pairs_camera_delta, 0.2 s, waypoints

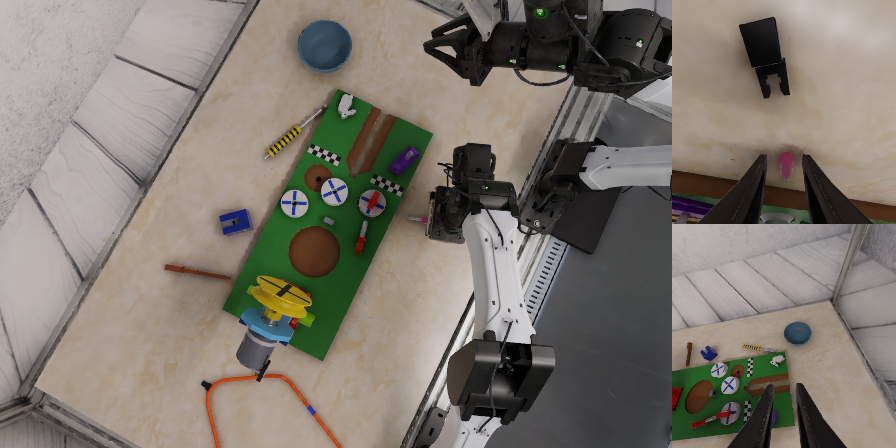R 150 -274 605, -74 -31 60, 55 -79 26, 24. L 206 -8 832, -7 11 99, -15 98 -12, 35. Camera 845, 0 -13 -99

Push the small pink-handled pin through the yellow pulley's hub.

R: position x=+0 y=+0 z=+0 grip=-1 | L: position x=+0 y=+1 z=+2 rotation rx=-0.4 ry=+0.0 rz=+0.0 grip=+1
